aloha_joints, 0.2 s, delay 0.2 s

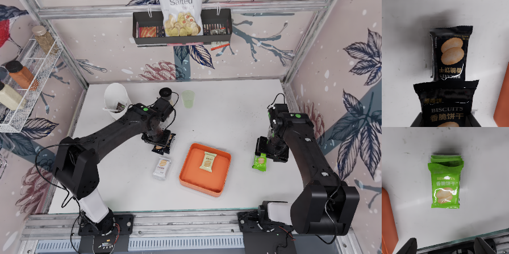R joints -4 77 64 -77 1 15, 211 -317 133, -1 0 -100, -31 -95 0, 60. L joints -35 104 83 -62 -2 -17, 301 103 103, 11 -4 -99, -31 -95 0, 39. Camera -91 -34 866, 52 1 -85, -2 -100 -2
[-0.616, 1.810, 1.453, -1.084, -0.039, -0.289, 0.43, -0.062, 1.339, 1.114, -1.336, 0.010, 0.255, 0.66]

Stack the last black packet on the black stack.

[-0.592, 1.971, 1.591, -1.062, -0.031, -0.262, 0.42, -0.062, 1.339, 1.114, -1.336, 0.010, 0.255, 0.67]
